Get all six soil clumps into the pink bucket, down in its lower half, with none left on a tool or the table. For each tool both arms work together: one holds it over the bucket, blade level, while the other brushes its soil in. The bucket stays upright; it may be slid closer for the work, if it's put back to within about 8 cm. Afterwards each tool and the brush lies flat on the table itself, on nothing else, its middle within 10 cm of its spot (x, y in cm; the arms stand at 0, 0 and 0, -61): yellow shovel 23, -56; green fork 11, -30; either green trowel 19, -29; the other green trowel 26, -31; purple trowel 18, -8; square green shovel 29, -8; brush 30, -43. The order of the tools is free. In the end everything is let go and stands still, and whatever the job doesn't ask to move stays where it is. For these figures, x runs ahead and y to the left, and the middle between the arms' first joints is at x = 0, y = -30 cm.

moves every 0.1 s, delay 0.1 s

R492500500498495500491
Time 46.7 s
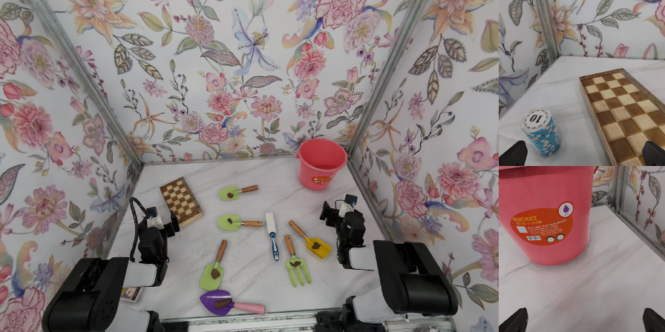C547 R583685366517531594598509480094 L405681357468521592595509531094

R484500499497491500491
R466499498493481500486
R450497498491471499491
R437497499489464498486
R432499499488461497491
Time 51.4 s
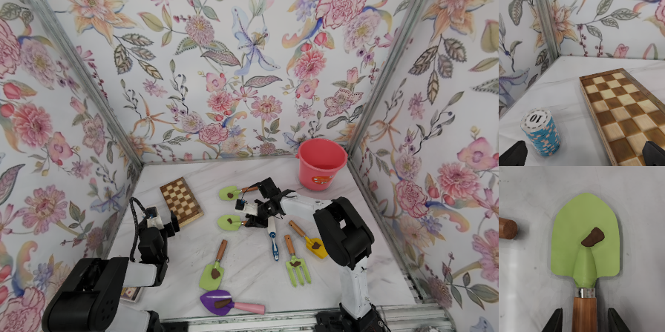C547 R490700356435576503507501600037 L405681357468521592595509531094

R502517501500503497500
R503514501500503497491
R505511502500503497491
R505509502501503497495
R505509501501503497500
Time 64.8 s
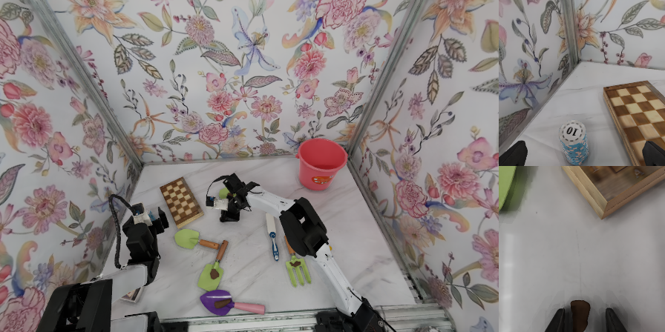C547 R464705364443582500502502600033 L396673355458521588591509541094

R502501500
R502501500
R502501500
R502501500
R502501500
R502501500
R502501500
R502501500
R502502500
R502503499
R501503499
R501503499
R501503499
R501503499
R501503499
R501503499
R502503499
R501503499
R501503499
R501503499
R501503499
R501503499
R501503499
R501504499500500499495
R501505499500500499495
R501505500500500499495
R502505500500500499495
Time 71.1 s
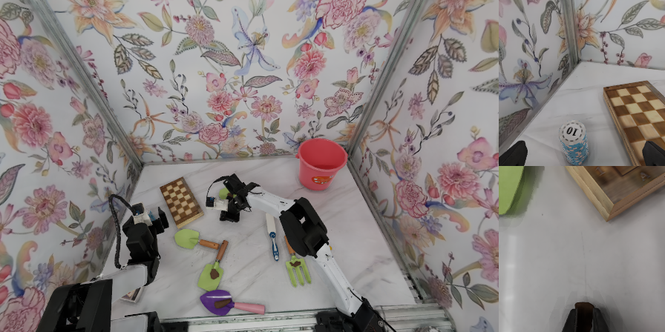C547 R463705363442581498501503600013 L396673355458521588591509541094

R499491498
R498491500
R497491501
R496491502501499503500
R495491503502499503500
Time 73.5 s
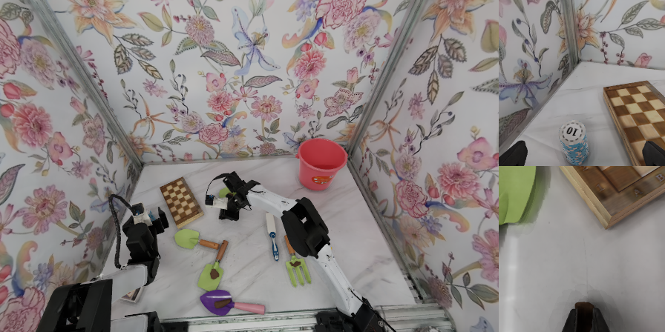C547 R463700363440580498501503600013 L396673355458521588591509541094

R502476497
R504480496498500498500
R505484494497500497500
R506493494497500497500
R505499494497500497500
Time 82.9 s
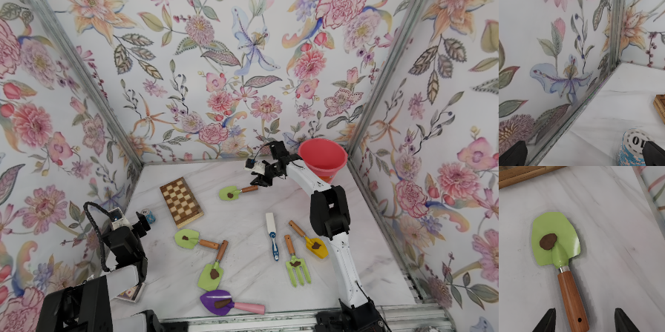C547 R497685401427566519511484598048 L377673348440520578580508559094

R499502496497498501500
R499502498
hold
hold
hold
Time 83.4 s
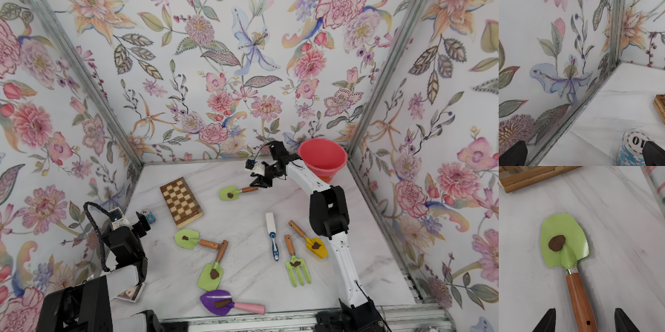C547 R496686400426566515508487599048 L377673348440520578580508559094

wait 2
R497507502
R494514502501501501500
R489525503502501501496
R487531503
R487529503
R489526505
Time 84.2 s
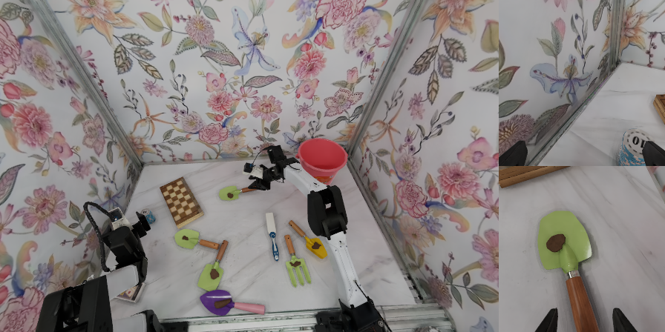C547 R494692400425565515508486599045 L377673348440520578580508559094

R493522505
R495520505
R496518504
R497517502
R497515501
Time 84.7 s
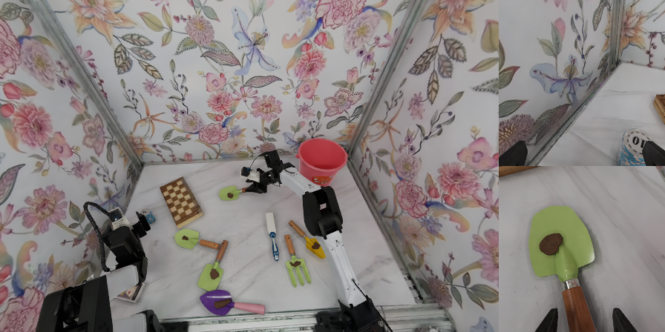C547 R490698401424564515507485599045 L377673348440520578580508559094

R498515501
R498516502
R498518502
R499516501
R500512501499502498491
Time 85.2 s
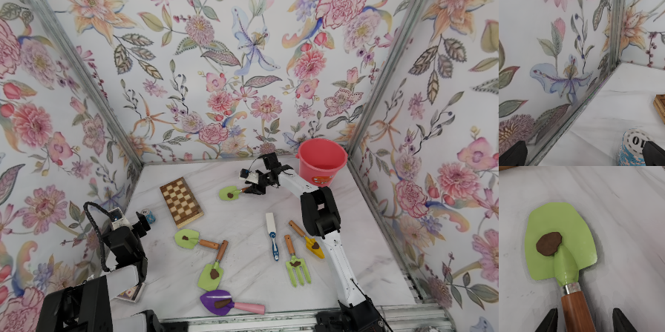C547 R489701401424563515507486599045 L377673348440520578580508559094

R500507501500502498491
R501506502500502498495
R501506502
R501505502
R501505502
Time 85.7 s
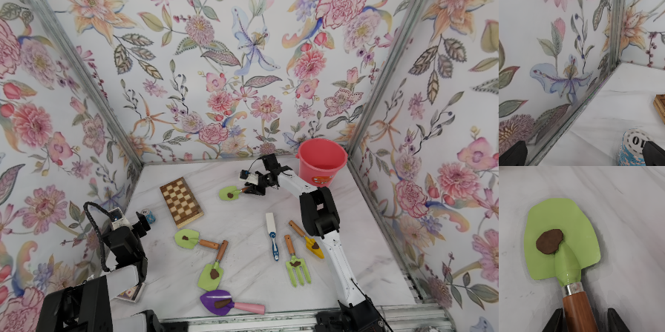C547 R489703401424564515507486599036 L377673348440520578580508559094

R500503502500502499495
R500503501500501500495
R501503500
R501503500
R501503499
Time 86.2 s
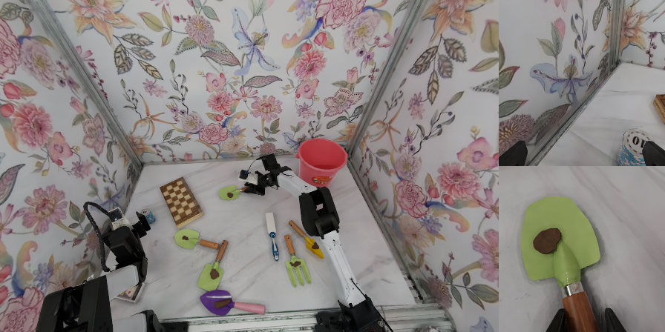C547 R489703401425564516509485599032 L377673348440520578580508559094

R501503499
R501503499
R502502499
R502502499
R501502499
R501502499
R501502498499500499489
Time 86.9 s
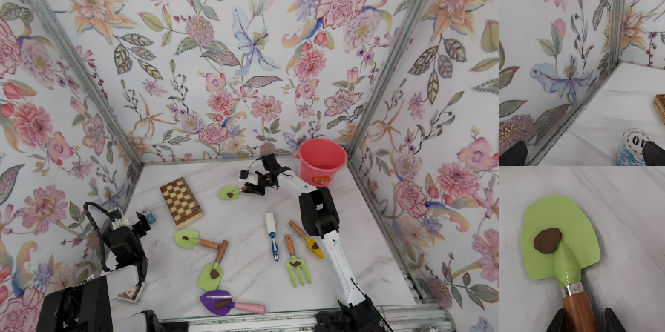C547 R489703401425564516509485599032 L377673348440520578580508559094

R501502499499500499489
R501502498499500499494
R501501499
R501501499
R501501499
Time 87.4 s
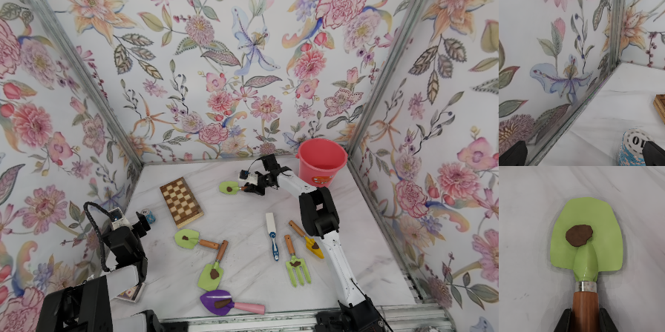C547 R489703401425564516509485599023 L377673348440520578580508559094

R501501499500500500478
R501501499500500500478
R501501498500500500479
R500501498
R500501498
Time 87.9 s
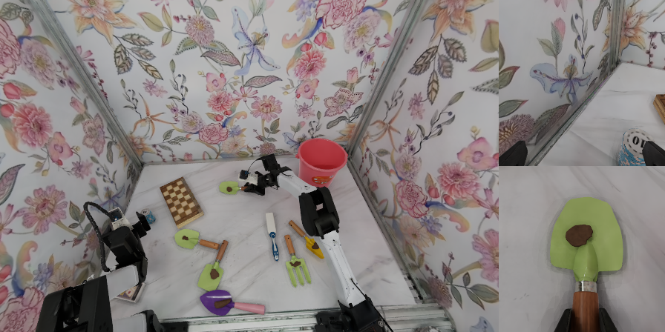C547 R489703401425564516509485599022 L377673348440520578580508559094

R501501499
R502502499
R501501499
hold
hold
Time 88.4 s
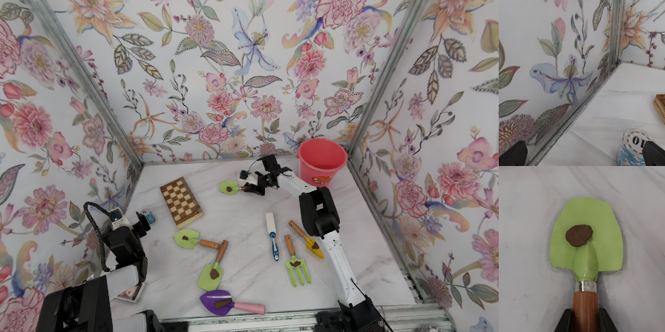C547 R488703401424563517509484598022 L377673348440520578580508559094

hold
R501496500
R501492500
R503484498
R505476497499501499490
R515471491499504499490
R523465487501506500490
R532462484502509501490
R537459491506511502490
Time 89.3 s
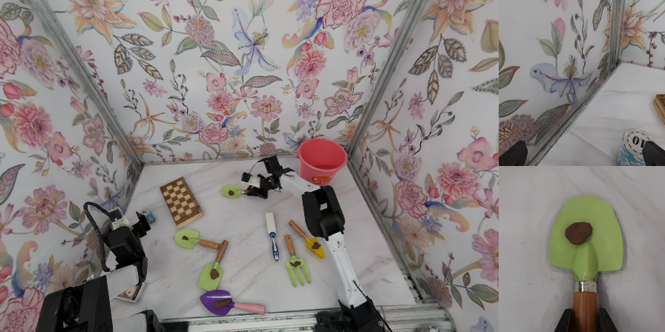C547 R493703394428568513510492599022 L377673348440520578580508559094

R533458500509510504490
R531456503512510504490
R530455504514510505490
R528453503514509505490
R529452504515509505490
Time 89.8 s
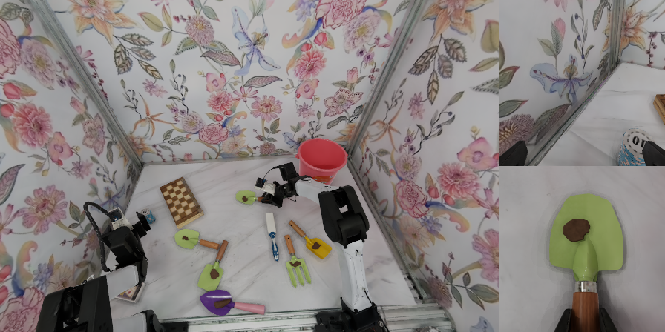C547 R510703384433572519523497597022 L377673348440520578580508559094

R530452505516509506490
R528453505516509506490
R528453505516509506490
R528453506517509505490
R527455505516508505490
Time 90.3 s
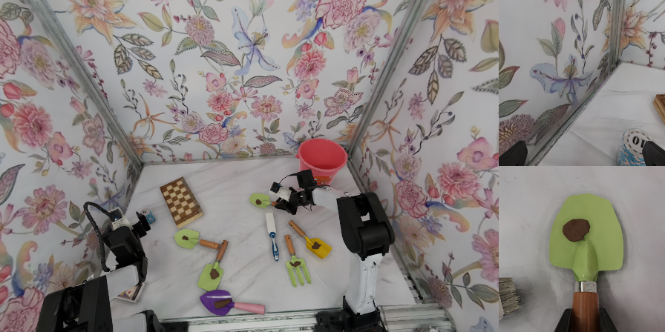C547 R525701376436572527536497593022 L377673348440520578580508559094

R529457504516508504490
R530459503516508504490
R529461502516508504490
R530462501516508503490
R530463502516507503490
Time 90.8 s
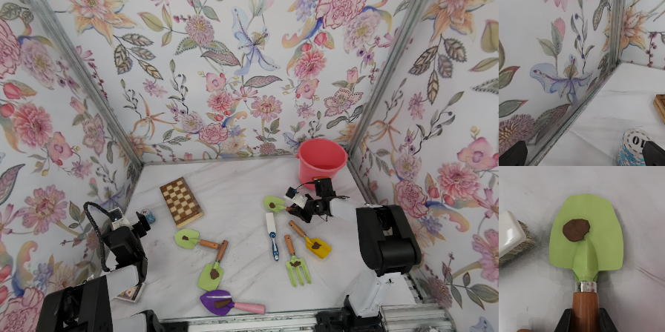C547 R539699368440572536548496588022 L377673348440520578580508559094

R529464502516507503490
R530466501516506502490
R530468499516506502490
R528469499516504501490
R528470498516504501490
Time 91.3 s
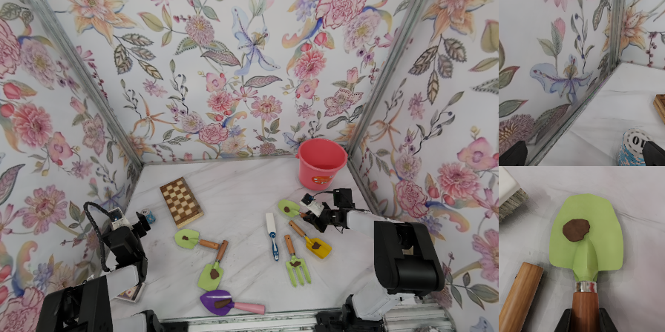C547 R554699359446572544560496580022 L377673348440520578580508559094

R528471497516503501490
R527473496516503502490
R527475495515503502490
R527478493515502501490
R525479495515501501490
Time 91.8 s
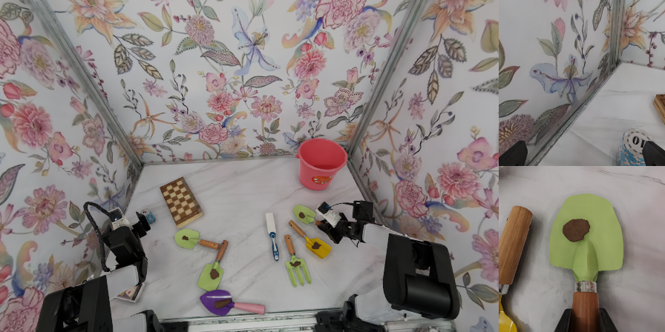C547 R568701351453572551569494572022 L377673348440520578580508559094

R521482497515500500490
R516483500514499500490
R513484503514498500490
R511482508514498499490
R509487510513498498490
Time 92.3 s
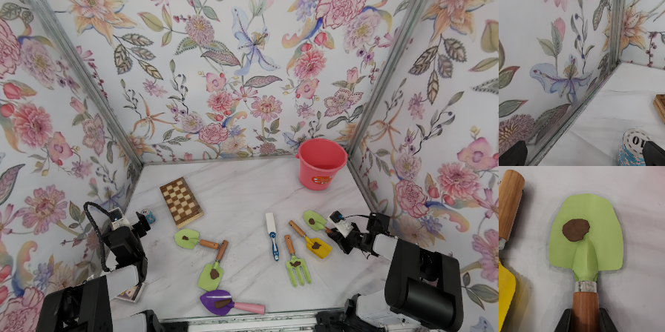C547 R575703344455570556574494567022 L377673348440520578580508559094

R507490512511498497490
R506493512510498498490
R507496511509498498490
R507496510508499498490
R506500509506499497490
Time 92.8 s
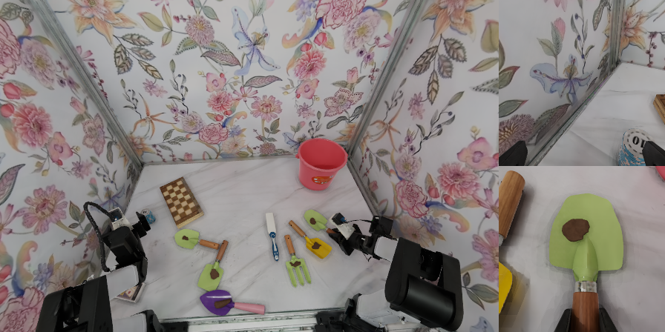C547 R576703344453565559573491568022 L377673348440520578580508559094

R506503508504500497490
R506506507503500497490
R506505505502500497508
R505505503500501497500
R505506501499501497500
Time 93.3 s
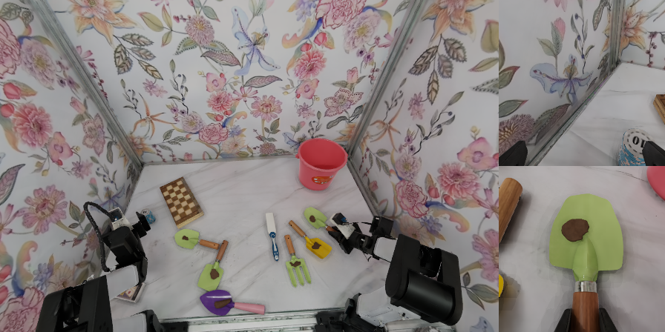C547 R576703346452561562572487568022 L377673348440520578580508559094

R505506501499501497500
R506506501499501497500
R505505501498501497520
R505505501498501497520
R504502502499501498513
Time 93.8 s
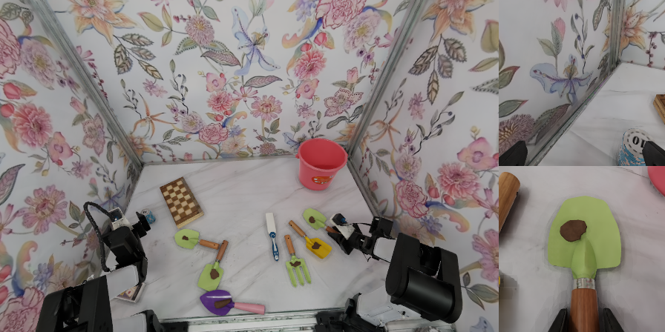C547 R577703346453562563572486568035 L377673348440520578580508559094

R503503500
R503503500
R503503500
R503503500
R503503500
R503503500
R503503500
R503502500
R502502500
R502503500
R502503500
R503503500
R503503500
R503503500
R503503500
R503503500
R503503500 L511501499499501500495
R502503500 L521501498498502499495
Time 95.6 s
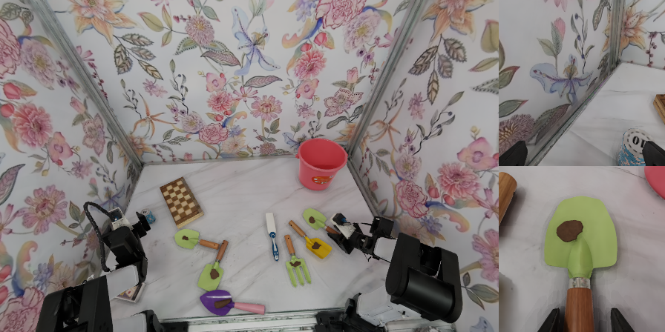C547 R577703347453562563572486568042 L377673348440520578580508559093

R502503500 L542502496497504498492
R503503500 L556500493497505496494
R503503500 L563502490496504495491
R503503500 L561507487494502495494
R502503500 L558511485493500495492
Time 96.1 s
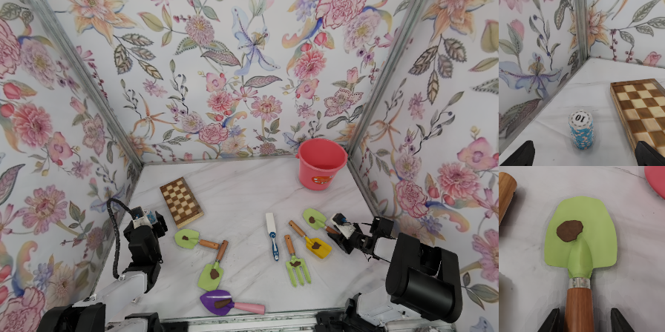C547 R577703347453562563572486568042 L400672349453523585588508547081

R503503500 L555510486492498495495
R503502500 L555503488494498495492
R503503500 L555498490496497495494
R503503500 L555502489495497496492
R503503500 L554506488494498497494
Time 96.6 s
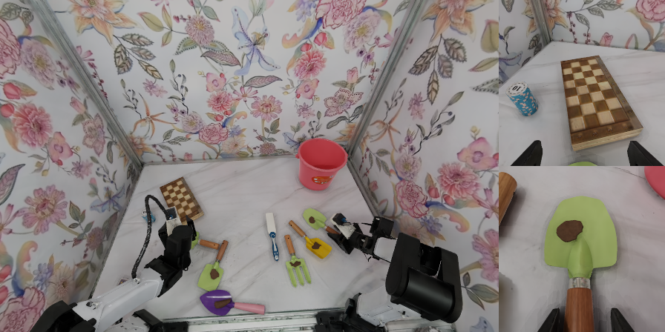C547 R577703347453562563572486568042 L430675347465533588593506535069

R503503500 L554505488494498498492
R502503500 L554503489495499498494
R502503500 L555502490495499498493
R502503500 L555502490495500498495
R503503500 L556502490495500499500
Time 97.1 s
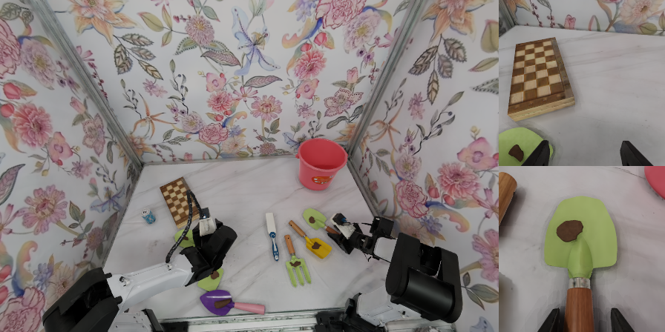C547 R577703347453562563572486568042 L458677346475543587596504526057

R503503500 L556502490495501499500
R503503500 L557503490495502500500
R503503500 L557503490495502500500
R503503500 L558503491495503501500
R503503500 L560504490494504501500
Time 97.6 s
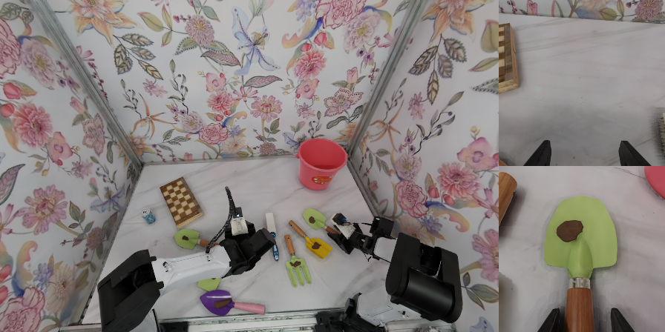C547 R577703347453562563572486568042 L487678344483549586598501519056

R502503500 L560505490493505501500
R502503500 L560506490492506502500
R502503500 L547506491493505503500
R503503500 L534506491494503503500
R503503500 L514506492496501504500
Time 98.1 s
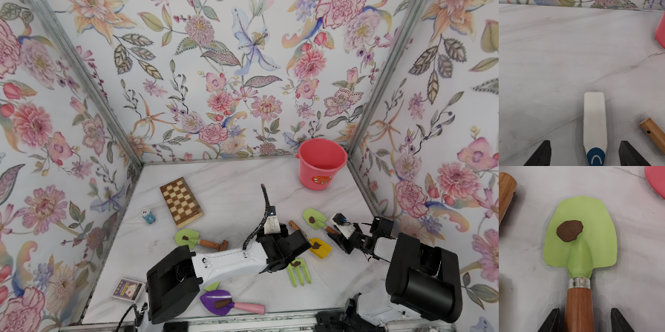C547 R577703347453562563572486568042 L514679343494555583600498509056

R503502500 L503505495497500504500
R503503500 L496504497499499504500
R503503500 L496503498499499504500
R503503500 L496502498500499503500
R502503500 L497502498500499503500
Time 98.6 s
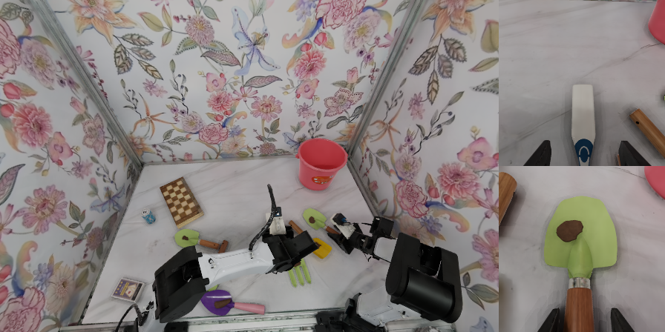C547 R577703347453562563572486568042 L517680342494557582600499508056

R502503500 L498501499
R503503500
R503503500
R503502500 L499498500
R502502500 L499497501
